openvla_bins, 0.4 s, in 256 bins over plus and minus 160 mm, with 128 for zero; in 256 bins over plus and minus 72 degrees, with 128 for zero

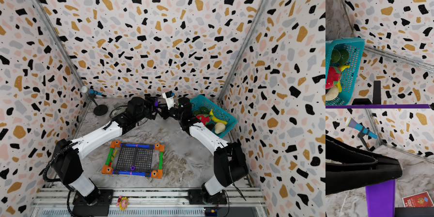R -31 -10 797, -82 -29 49, 57 -36 74, 32. L -36 -23 793, 57 -38 73, 3 -88 -47, 83. Camera 889, 1 -64 -76

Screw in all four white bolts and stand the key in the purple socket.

145 133 119 128 128 128 80 128 128 128 128 128 128 176
